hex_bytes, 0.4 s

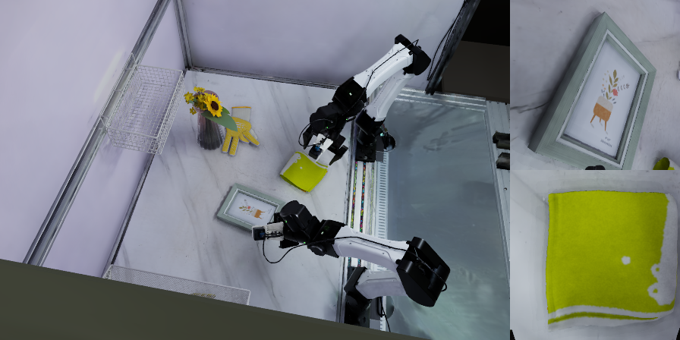R 213 1164 829, -27 95 -18, -82 -13 56, 94. L 48 1157 561, -56 68 48, -5 -60 80, 0. Camera 1264, 0 84 55, 100 0 0

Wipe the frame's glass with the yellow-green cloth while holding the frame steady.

86B73EA5D80E5AF7E801276C76E96E800800800FFF
